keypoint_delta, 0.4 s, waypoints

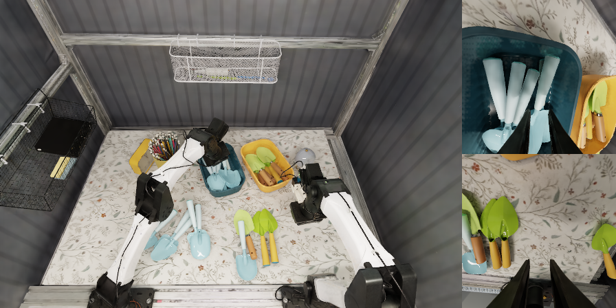R 241 772 332, -1 99 13, 99 -1 17, 33. L -41 818 612, 23 91 33, 87 -35 36, 28. Camera 893, 0 79 62, 100 0 0

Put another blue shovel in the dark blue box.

R500500500505499500496499499 L489419435496501499504498502
